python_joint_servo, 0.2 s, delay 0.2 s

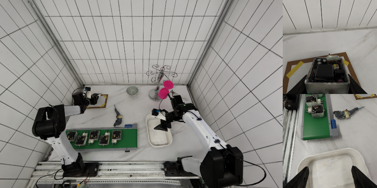R joints 8 77 60 -61 -44 -72, 234 -157 178, 5 70 -71, 100 -9 -2, 77. L joints 11 115 59 25 17 9, 520 353 84, 87 -14 -48, -15 -99 1, 59. Camera -54 -65 800, 65 0 -76, 0 -100 0
right.servo_j([0.132, 1.344, 1.041, -1.070, -0.762, -1.256])
right.gripper.move(0.077)
left.servo_j([0.187, 2.001, 1.032, 0.436, 0.293, 0.155])
left.gripper.move(0.059)

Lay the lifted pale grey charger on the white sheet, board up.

right.gripper.move(0.078)
left.servo_j([0.197, 2.064, 1.062, 0.498, 0.261, 0.140])
left.gripper.move(0.045)
